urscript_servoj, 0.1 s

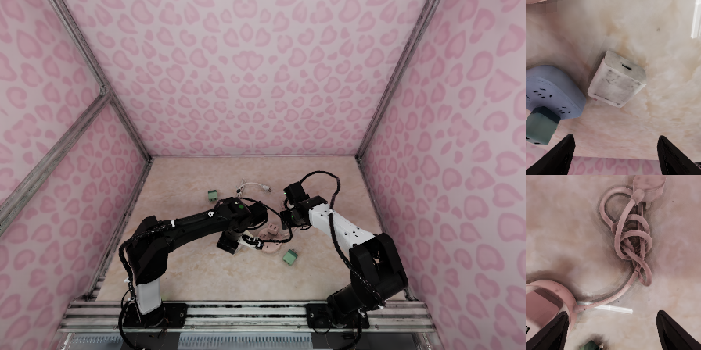R joints 24 88 59 -42 5 13, 313 -181 88, 34 6 -94, 17 -98 0, 77. L joints -54 110 87 -74 -18 52, 239 70 94, 18 29 -94, -95 30 -9, 77. Camera -114 -64 891, 64 1 -77, 0 -100 -1
servoj([0.4245, 1.5357, 1.0330, -0.7259, 0.0921, 0.2349]) # right
rq_move(44) # right
servoj([-0.9454, 1.9205, 1.5251, -1.2980, -0.3201, 0.9153]) # left
rq_move(44) # left

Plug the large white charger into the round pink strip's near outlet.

rq_move(43) # right
servoj([-0.9781, 1.9198, 1.4886, -1.2544, -0.3542, 1.0862]) # left
rq_move(43) # left
